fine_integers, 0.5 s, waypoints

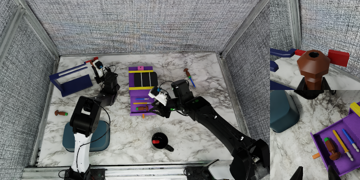R 302 -43 156, 12 75 -65, 88 -39 -28, 35. L 572 274 130, 76 65 0, 65 -76 1, 21. Camera 32 49 914, 44 -1 -90, -2 -100 0
30185,-4333,15629,-20749,-11700,-6814,3532,57178,27373,12952,-18135,-6708,-18163,2088

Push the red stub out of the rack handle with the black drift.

17070,-8874,16050,-17455,-19957,-4928,3488,57176,27373,12959,-18139,-6704,-18159,0
